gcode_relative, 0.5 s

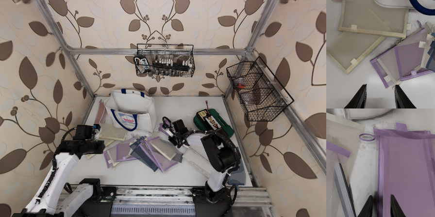R 345 -103 21, 45 35 -82, 78 -61 17, 24. L 208 303 152, 41 0 -91, -2 -100 -1, 40. Camera -122 -57 896, 63 1 -78, 1 -100 -1

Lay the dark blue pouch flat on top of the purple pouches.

T1 G91 G1 X-5.7 Y-6.9 Z61.2 A-0.5 B0.5 C-1.7 S24.9
T2 G91 G1 X0.0 Y0.0 Z0.0 A0.0 B0.0 C0.0 S39.7
